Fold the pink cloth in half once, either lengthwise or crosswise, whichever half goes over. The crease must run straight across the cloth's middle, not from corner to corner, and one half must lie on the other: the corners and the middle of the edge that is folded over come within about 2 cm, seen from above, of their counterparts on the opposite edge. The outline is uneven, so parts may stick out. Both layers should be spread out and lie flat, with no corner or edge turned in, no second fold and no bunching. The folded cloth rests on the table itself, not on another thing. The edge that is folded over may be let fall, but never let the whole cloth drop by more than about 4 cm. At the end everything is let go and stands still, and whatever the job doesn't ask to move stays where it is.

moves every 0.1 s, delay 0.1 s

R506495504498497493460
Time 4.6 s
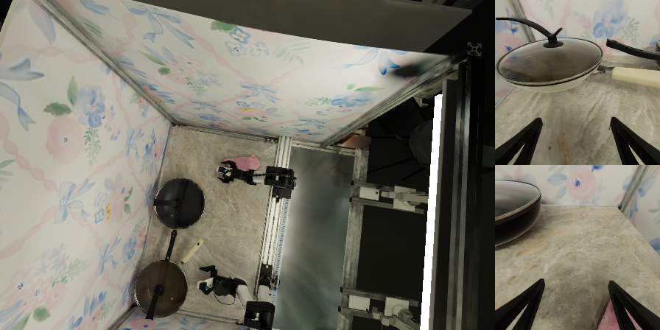C583 R456835283414546523524497597093 L430828126406535505506503600093

R512491509496495487460
R515485513494492481466
R516485510493490478486
R522499504491487473493
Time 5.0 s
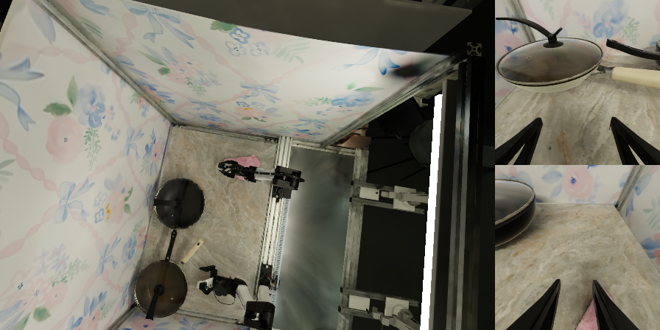C583 R458829289418553522523497597043 L430828126406535505506503600093

R529510500490486470500
R532514499489486469500
R531512498489486470500
R529511499489486471500
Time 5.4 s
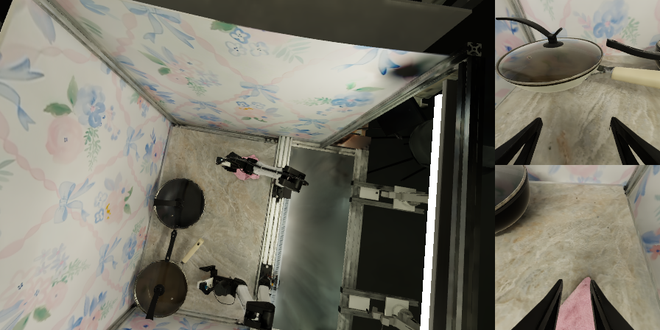C583 R463826295433574510514499599040 L430828126406535505506503600093

R530513499489486471500
R532512499488486472500
R533510499488486472500
R532508499488486473500
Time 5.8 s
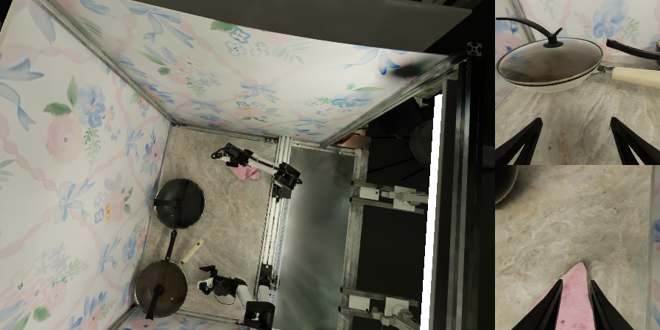C583 R468828298451587500505503600040 L430828126406535505506503600093

R532507498488486473500
R533506498488487473500
R534505499488488473500
R534505500489489474500
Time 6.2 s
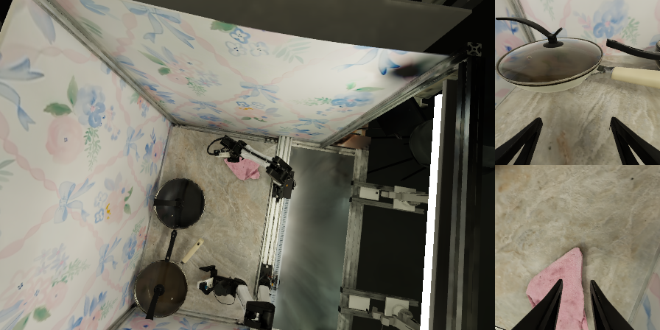C583 R474829303475596488495511599040 L430828126406535505506503600093

R534505499490490475500
R532504498491491478500
R526501495493493483500
R523499495493494485500
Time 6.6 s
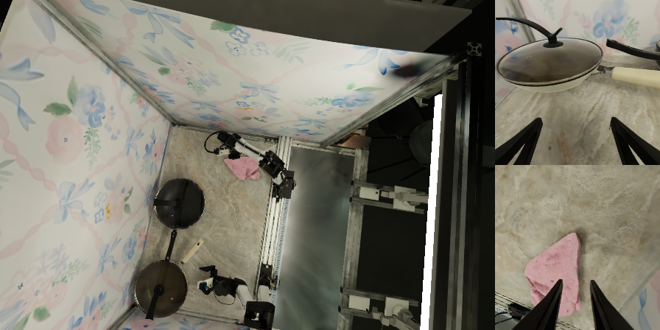C583 R478831306491598482491517598040 L430828126406535505506503600093

R521499496493495486500
R520500498493495486500
R521501499493496485500
R522500498493495485500
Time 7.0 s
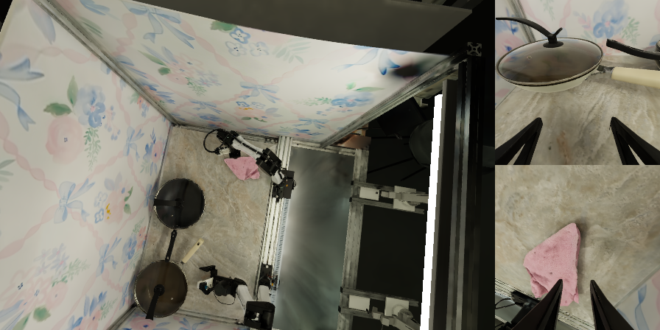C583 R481831307502598479488521597040 L430828126406535505506503600093

R519498496494496488500
R517497494495497490500
R515496493495498492500
R512496493496499493500
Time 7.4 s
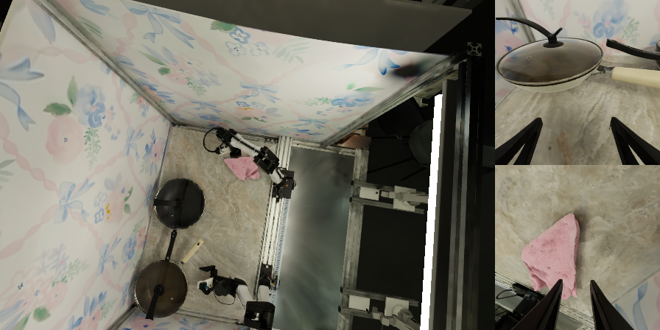C583 R483831308508597478487523596040 L430828126406535505506503600093

R511497493496499494500
R511498493496499494500
R510498494496500495500
R508498495497500496500
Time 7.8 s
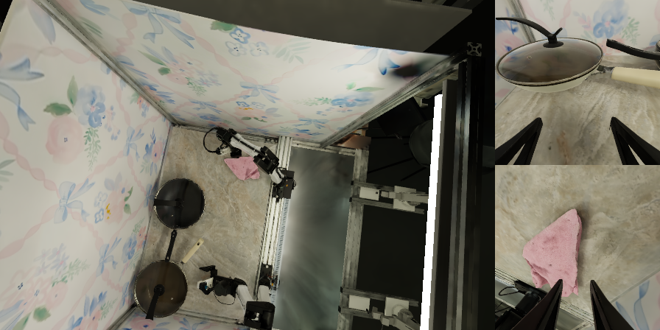C583 R484831307510597476487525596040 L430828126406535505506503600093

R505498496498500497500
R503499498
hold
hold
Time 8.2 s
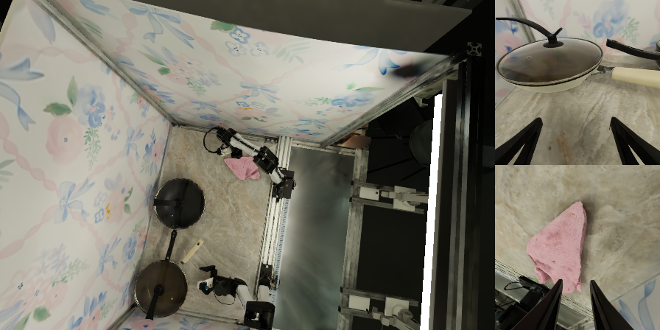C583 R486830306514596474488527595040 L430828126406535505506503600093

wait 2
R500508499493501501500
R500516498487502502500
R500522496481503503500
R498522493479504505500
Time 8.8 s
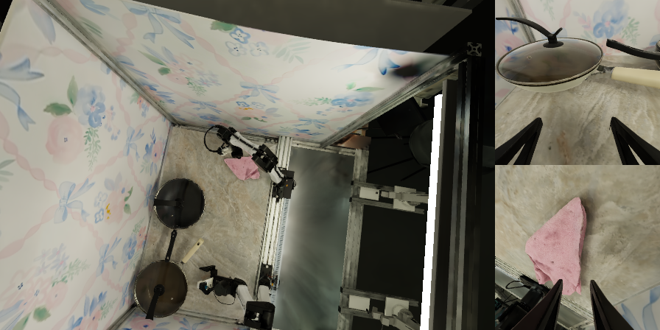C583 R487834307514594468489533594040 L430828126406535505506503600093

R496519491481503506500
R494514490484502507500
R494511491487502506500
R494506492491501506500
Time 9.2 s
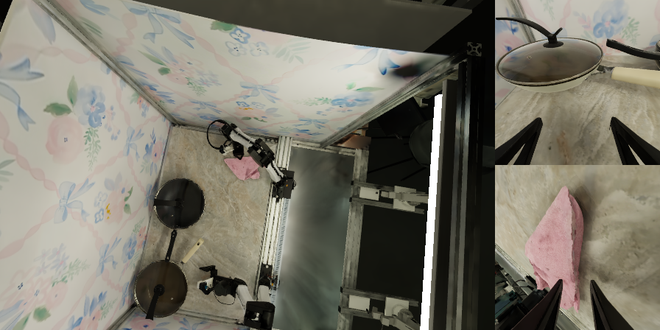C583 R488842306512586451492550586040 L430828126406535505506503600093

R495504492494501505500
R495504491496501504500
R496506490497501503500
R497508489497501502500
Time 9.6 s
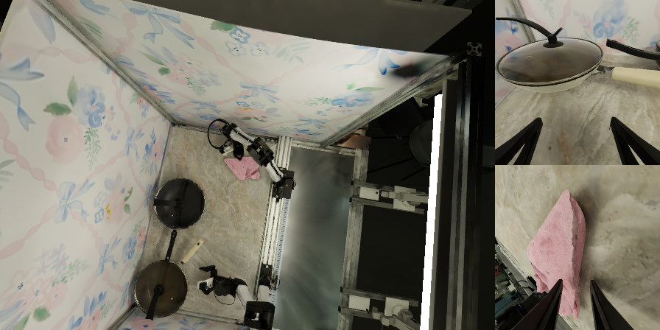C583 R488843305510585448491553584040 L430828126406535505506503600093

R498508490498502502500
R498508490498501502500
R498508492
R497508494
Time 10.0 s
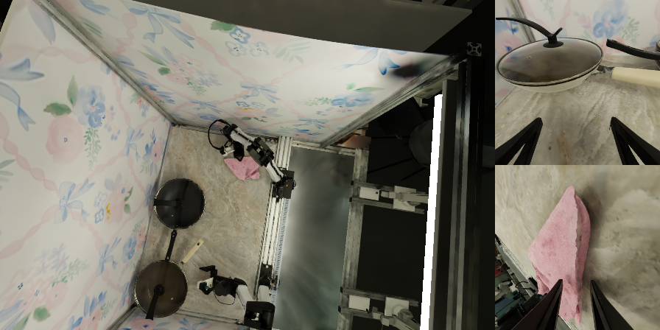C583 R488843303509584446492555583040 L430828126406535505506503600093

R497508495
R497508495
R497508495
R497508495
R497508495
R497508495
R497504495500501502460
R497499495500501502460
R497497495500501501483
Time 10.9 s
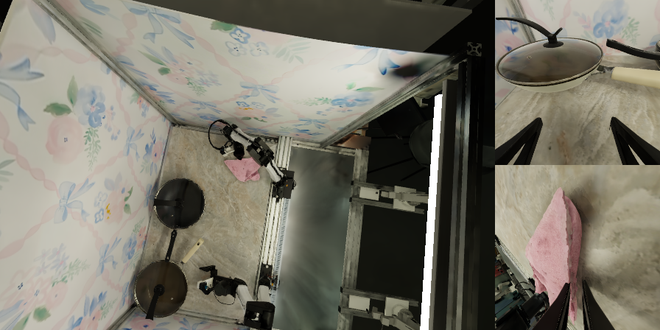C583 R488844303509584446492555583008 L430828126406535505506503600093

R496497496500501502492
R496497496500501502492
R496497496500501502492
R497497496
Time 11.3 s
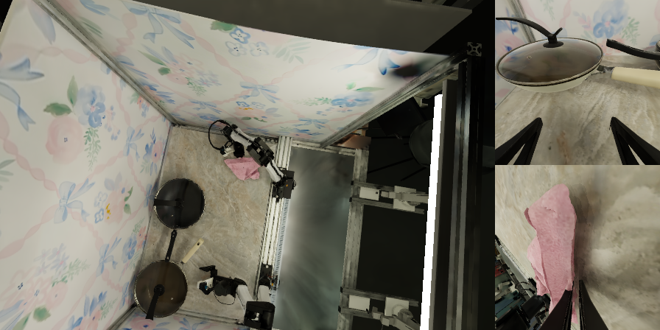C583 R488844303509584446492555583008 L430828126406535505506503600093

R497497496
R497497496
R497496497
R497496498
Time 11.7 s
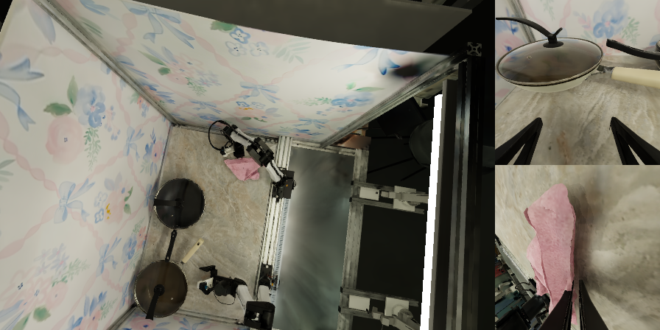C583 R488844302508584446492555583008 L430828126406535505506503600093

R498497499
R499498500
hold
hold
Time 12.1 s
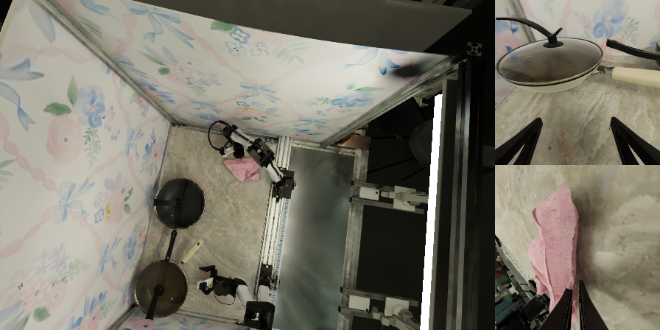C583 R487843302507584446491554584008 L430828126406535505506503600093

hold
hold
R500498502504499500492
R500496503507499500492
R500492505515499501492
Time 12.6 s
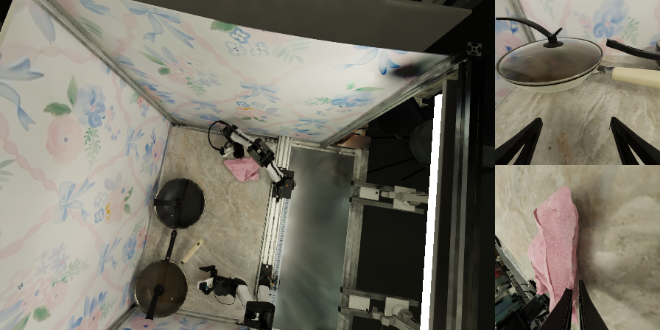C583 R487843302506585447491553584008 L430828126406535505506503600093

R501490506521500501492
R501487505525500501492
R500486506527500501492
R500485504528500501492
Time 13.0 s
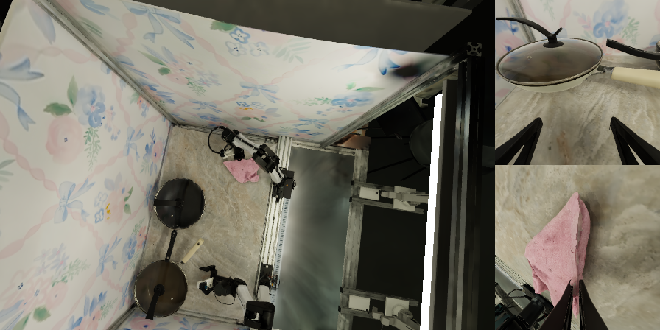C583 R487837300503594465488535593008 L430828126406535505506503600093

R500484502528500501492
R501483500529501501492
R500483500529501502492
R501485500529502502492
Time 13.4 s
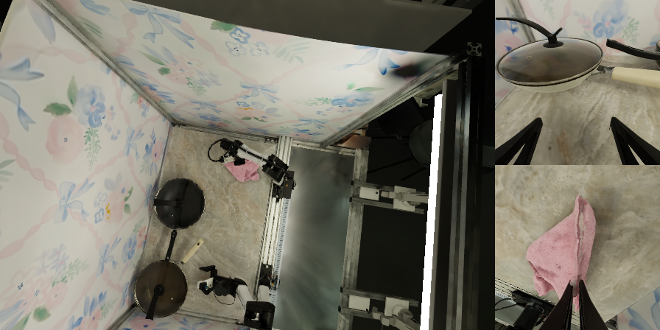C583 R488831295501599489484511598008 L430828126406535505506503600093

R500486501529503502492
R500487501530503503492
R499487501530504503492
R499487501531504504492
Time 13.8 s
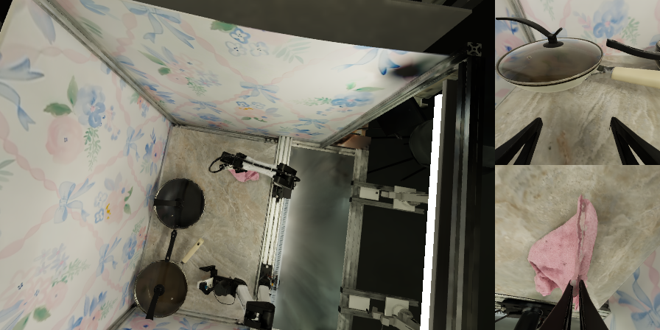C583 R489826289497599513480487597008 L430828126406535505506503600093

R498487501531504505492
R499488500532505506492
R499488500532505507492
R499490499532505508492
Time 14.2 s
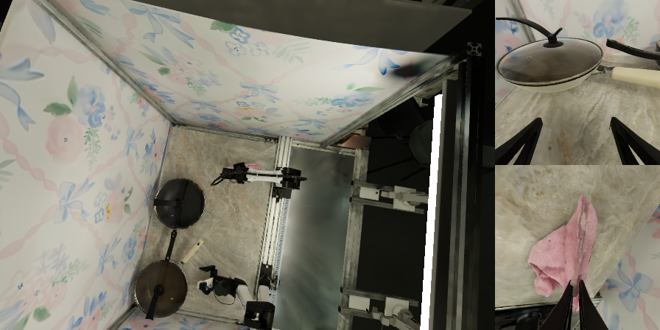C583 R490824284494594534478465591008 L430828126406535505506503600093

R499490498532505509492
R499492497532505510492
R499493497532505510492
R501498497533506510492
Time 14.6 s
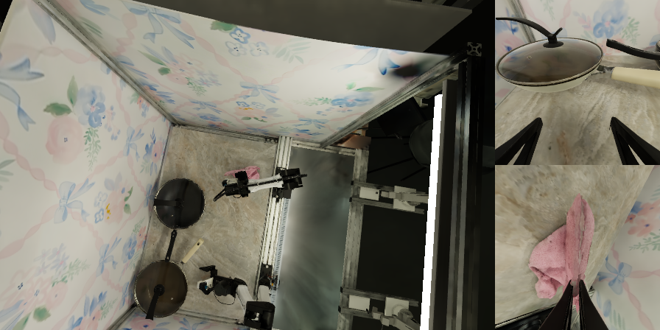C583 R490823277488582556479443579008 L430828126406535505506503600093

R501501497533505510492
R502503496533504511492
R500502497532503511492
R499499501526502511492
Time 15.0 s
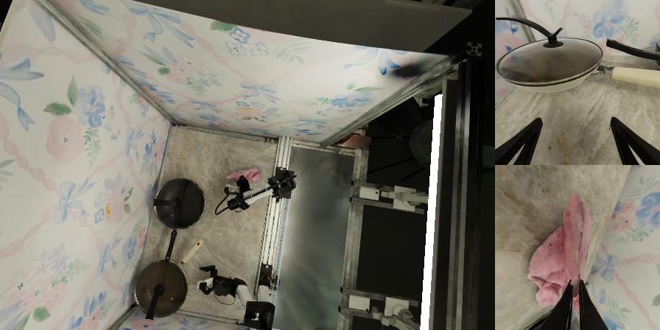C583 R493828271486562577483421559008 L430828126406535505506503600093

R497497503522501511492
R496496503520500510492
R496498501519499508492
R496499499518498506492
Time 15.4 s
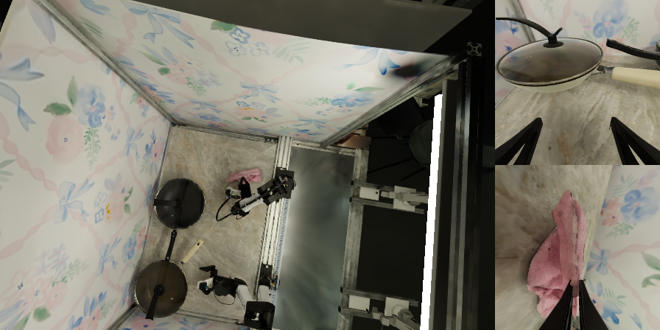C583 R494830270484547587489412546008 L430828126406535505506503600093

R495498499514498506492
R495499499512498505492
R494498499512497505492
R493499498513496504492
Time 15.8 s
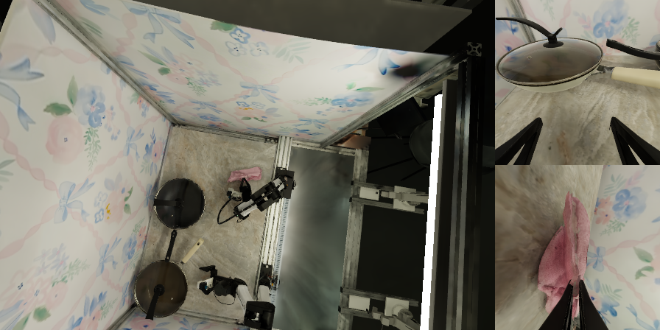C583 R495832270484540590492408539008 L430828126406535505506503600093

R492498498512495503492
R492496499510495503492
R491493500508495502492
R491492501507495501492
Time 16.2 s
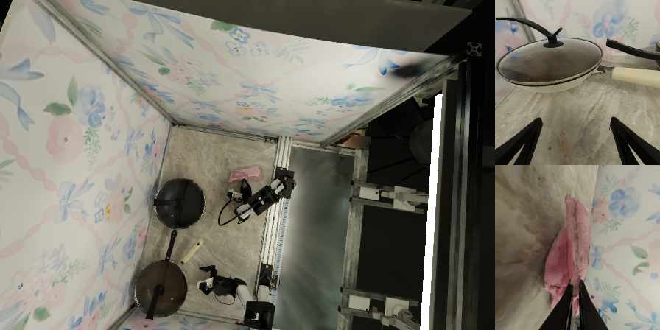C583 R495834269483535592494406534008 L430828126406535505506503600093

R491493501507495500492
R491494501507495500492
R492495501506496500492
R494496501504497500492
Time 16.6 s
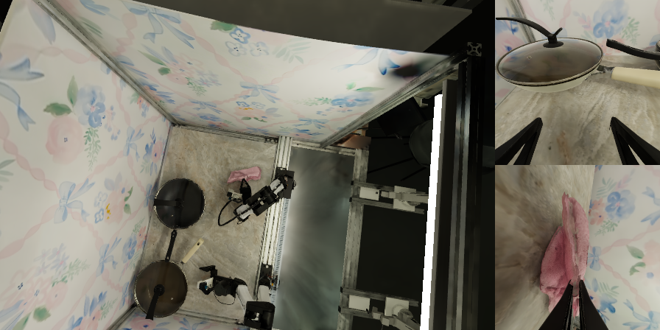C583 R494833269481531593494405530008 L430828126406535505506503600093

R497497500
R499498500
hold
hold
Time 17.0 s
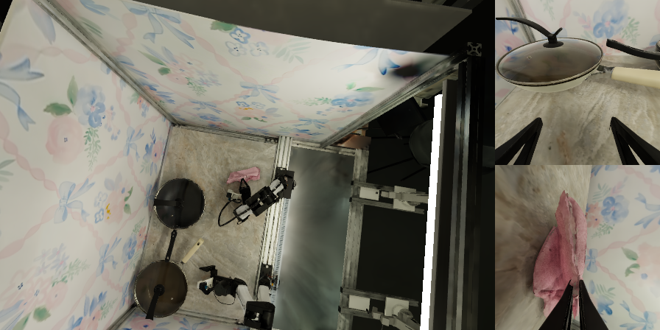C583 R493831269479528593494404528008 L430828126406535505506503600093

hold
hold
R500501500499500500514
R501501500499500500509
R500501500499500500507
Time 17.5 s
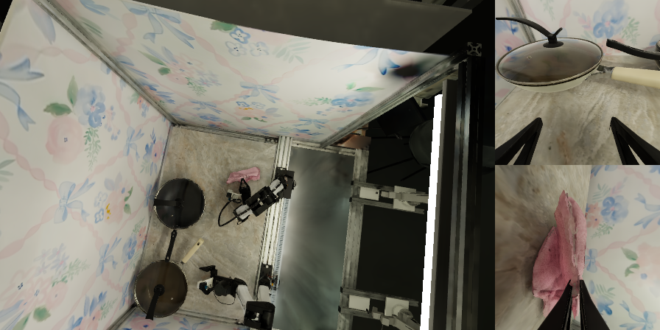C583 R493831269479528593494404528019 L430828126406535505506503600093

hold
hold
hold
hold
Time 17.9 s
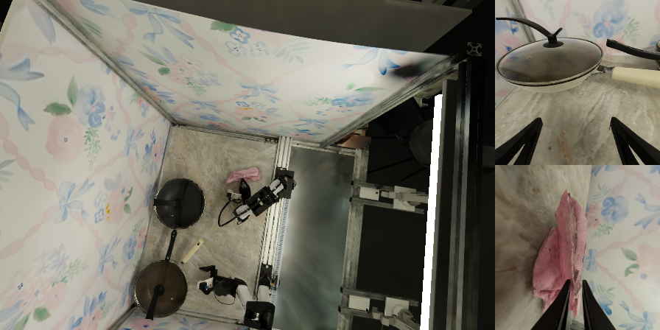C583 R493831269479528593493404528018 L430828126406535505506503600093

R503495488492501499500
R506489477485501497500
R505489478485501498500
R505484483482501496500
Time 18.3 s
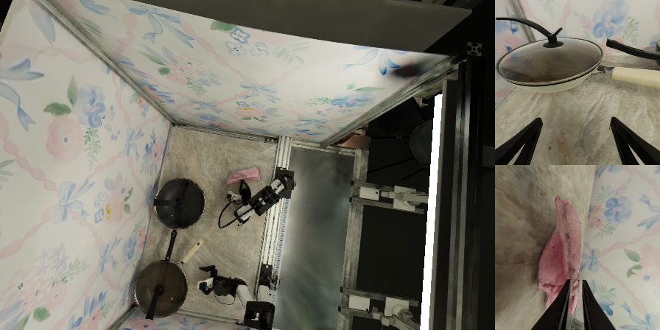C583 R493830265478535591493406535018 L430828126406535505506503600093

R507483491482502492500
R507479492478502491500
R505476490476501492500
R506477491475500491500
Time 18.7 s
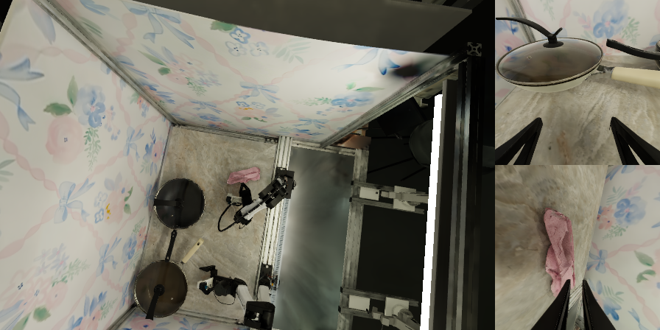C583 R493822261479556580491417556018 L430828126406535505506503600093

R507478491476499490500
R506486493483499491500
R505494495490499492500
R505501497495499494500
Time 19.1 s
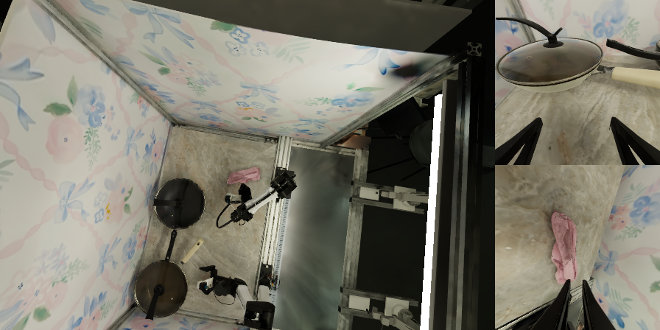C583 R494817259482571569487429569018 L430828126406535505506503600093

R503501498497500496500
R502500499498501498500
hold
hold
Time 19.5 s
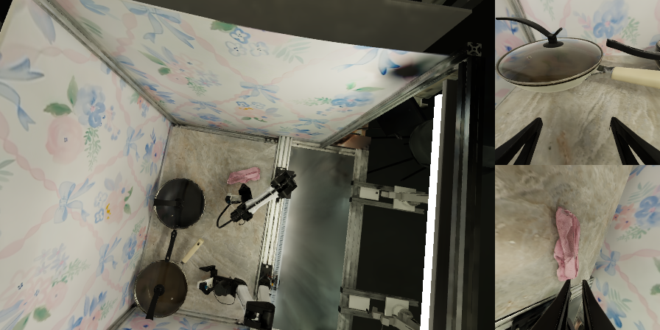C583 R495817259485573567483431571018 L430828126406535505506503600093

hold
hold
hold
hold
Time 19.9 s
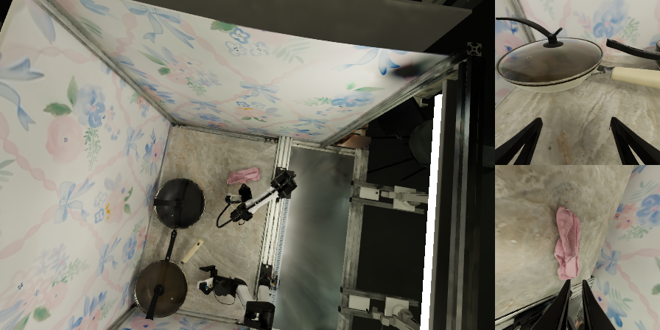C583 R495817258485573566483432571018 L430828126406535505506503600093

hold
hold
hold
hold
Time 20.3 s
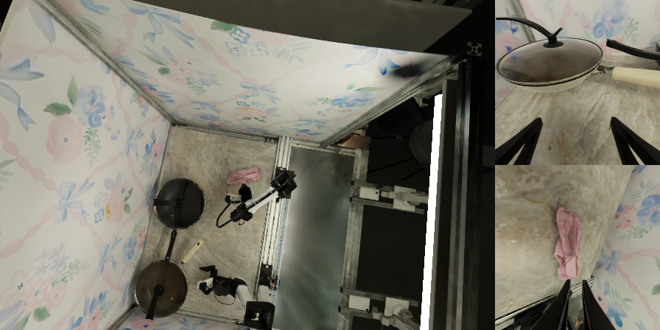C583 R495817258485573566483432571018 L430828126406535505506503600093

hold
hold
hold
hold
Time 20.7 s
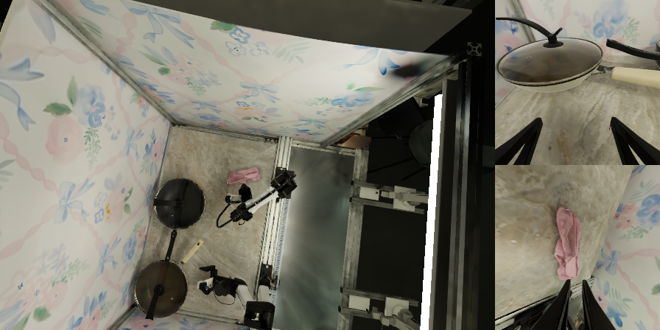C583 R495817258485573566483432571018 L430828126406535505506503600093

hold
hold
hold
hold
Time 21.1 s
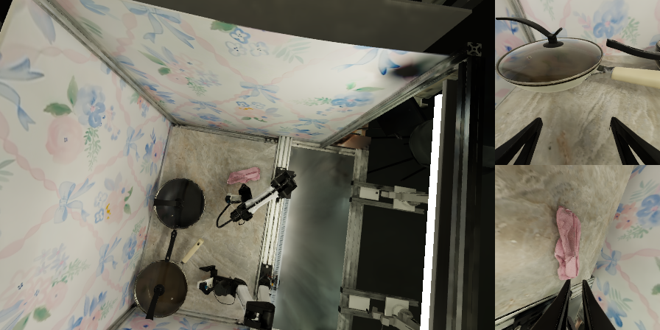C583 R495817258485573566483432571018 L430828126406535505506503600093

done
